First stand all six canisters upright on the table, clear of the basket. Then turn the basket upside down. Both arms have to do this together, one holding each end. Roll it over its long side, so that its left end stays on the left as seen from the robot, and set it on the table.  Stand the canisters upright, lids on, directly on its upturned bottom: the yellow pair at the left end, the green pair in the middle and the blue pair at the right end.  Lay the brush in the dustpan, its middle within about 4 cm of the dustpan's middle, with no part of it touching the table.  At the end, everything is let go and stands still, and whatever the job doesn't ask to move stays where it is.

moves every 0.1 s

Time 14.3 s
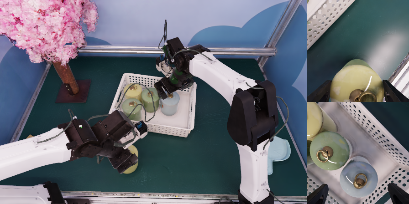C553 R517656382482594527584501554093 L477663319532592524557501418080

R502501501 L514513505503503495490
R503501501 L510516502502503498490
R502501500 L506519500501502499490
R502502500 L503518498499502501490
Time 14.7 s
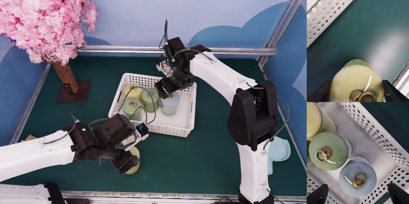C553 R518656382482594527584501554093 L478667320533591524557501418080

L501516497499502502490
L501514497499502502490
L500514496499502502490
L499514496498502502490
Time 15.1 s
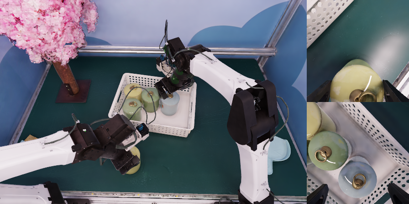C553 R518656382481594527584501555093 L478667320534591524557501418080

L499514496498502502490
L499514496498502502490
L499514495498502502490
L498514495498502503490
